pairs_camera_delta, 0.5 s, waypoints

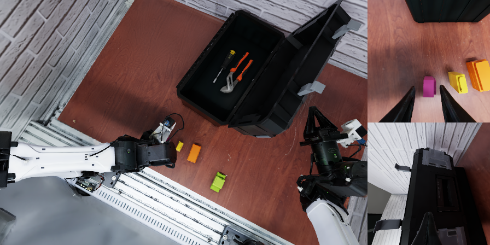R 354 -31 545, -13 -96 24, 0 24 97, 0. L -74 63 714, 27 -21 94, 82 56 -11, 44. Camera 754, -1 -22 -97

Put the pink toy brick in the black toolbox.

R: position x=+0 y=+0 z=+0 rotation rx=-0.1 ry=-0.1 rz=-0.2 | L: position x=+6 y=+4 z=+24 rotation rx=-0.9 ry=+0.8 rz=+1.4 grip=-44
